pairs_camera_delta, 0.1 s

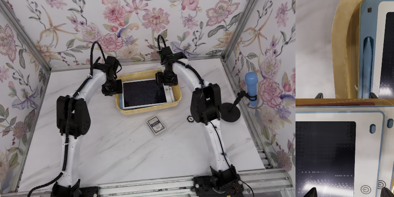R 88 -76 975, -13 37 92, 99 -3 16, 64. L -174 -28 969, 8 38 92, 99 -15 -2, 46. Camera 847, -2 -55 -84

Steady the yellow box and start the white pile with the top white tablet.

R: position x=+8 y=-1 z=+4 rotation rx=+0.3 ry=+0.9 rz=+0.4 grip=+1 | L: position x=-7 y=-12 z=-7 rotation rx=+2.1 ry=-0.3 rz=+0.1 grip=-1
